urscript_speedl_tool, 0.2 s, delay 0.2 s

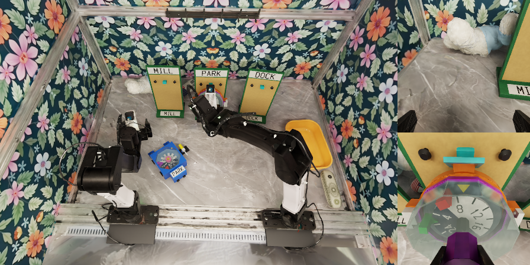R 43 793 589, 4 58 81, 100 -1 -4, 30. L -283 873 571, -13 27 95, 99 4 13, 92. Camera 990, 0 86 51, 100 0 0

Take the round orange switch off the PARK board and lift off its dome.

speedl(in_tool([-0.037, 0.012, -0.047, 0.00, 0.00, 0.00]), a=5) # right
rq_move(255) # right
speedl(in_tool([-0.016, 0.130, -0.082, -0.21, -0.07, 0.08]), a=5) # left
rq_move(0) # left
